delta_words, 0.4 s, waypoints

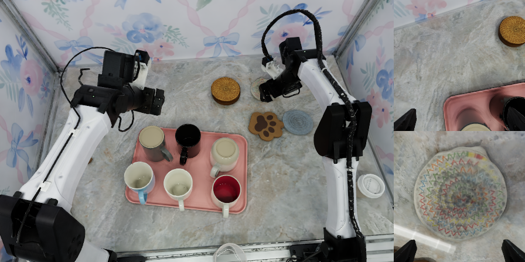R 279 796 565, -11 97 21, 89 0 45, 93. L -148 611 429, 17 78 60, 96 0 -28, 93. Camera 834, 0 89 46, 100 0 0

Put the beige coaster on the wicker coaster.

R right 2 down 25 near 2 tipnear 2 tipright 1 open 1 L right 0 tipaway 0 open 1
